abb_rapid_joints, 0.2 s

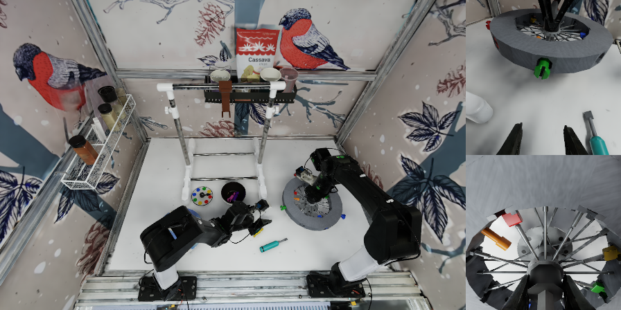R joints 9 95 79 -72 1 -27, 298 -261 131, 2 1 -100, 59 -81 1, 32. L joints -52 101 34 44 18 4, 236 -68 87, 31 -87 -39, -93 -36 6, 39. Camera -93 87 894, 63 -2 -77, -1 -100 1
T_ROB_R: MoveAbsJ [9.1,95.2,78.8,-72.5,0.6,-27.4], vmax, fine, tool0;
T_ROB_R: g_MoveTo 32.1;
T_ROB_L: MoveAbsJ [-51.5,101.2,34.2,43.8,17.7,3.9], vmax, fine, tool0;
T_ROB_L: g_MoveTo 38.8;

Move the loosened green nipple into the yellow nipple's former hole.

T_ROB_R: g_MoveTo 0.0;
T_ROB_L: MoveAbsJ [-50.4,102.4,39.9,39.3,23.3,9.4], vmax, fine, tool0;
T_ROB_L: g_MoveTo 39.7;
